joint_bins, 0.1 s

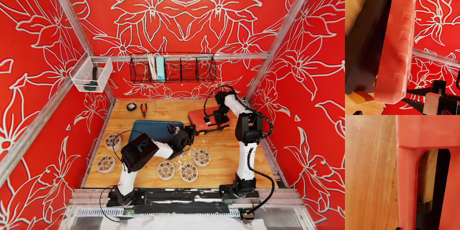R joints 4 124 108 -80 0 -96, 397 -280 82, -9 1 -100, 98 18 -8, 13. L joints -54 116 55 46 -14 -103, 348 -100 100, 74 -62 -26, 31 -3 95, 69. Camera -143 45 865, 64 -2 -77, -5 -100 -2

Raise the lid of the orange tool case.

128 128 128 128 128 128 29 128 128 128 128 128 128 196
